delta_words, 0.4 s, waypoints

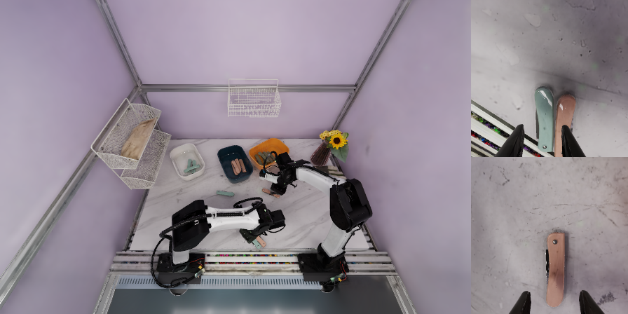R 198 823 448, -27 96 11, 42 1 91, 42. L 61 825 233, -12 98 13, 75 1 66, 34. Camera 885, 0 78 63, 100 0 0

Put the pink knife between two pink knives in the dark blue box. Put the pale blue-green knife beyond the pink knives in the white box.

R left 1 down 24 away 1 tipaway 0 open 1 L left 29 down 35 away 24 ccw 1 open 4
